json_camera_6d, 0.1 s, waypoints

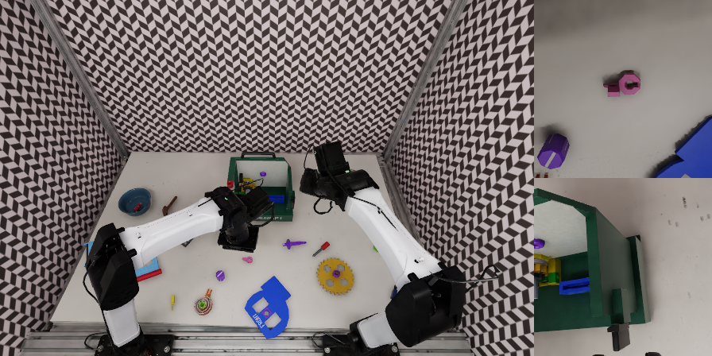R 127 18 797, -18 0 98, 94 28 17, 20. L -72 200 792, 5 57 82, 99 9 -12, 36. Camera 870, 0 -64 -77
{"right": {"position": [0.127, 0.018, 0.797], "rotation": [0.276, -0.960, 0.054, 0.944, 0.281, 0.174], "gripper": 0.020}, "left": {"position": [-0.072, 0.200, 0.792], "rotation": [0.146, -0.819, 0.555, 0.988, 0.094, -0.121], "gripper": 0.036}}

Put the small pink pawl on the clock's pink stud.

{"right": {"position": [0.127, 0.018, 0.797], "rotation": [0.272, -0.960, 0.059, 0.944, 0.279, 0.175], "gripper": 0.020}, "left": {"position": [-0.074, 0.201, 0.799], "rotation": [0.093, -0.783, 0.615, 0.996, 0.067, -0.064], "gripper": 0.037}}
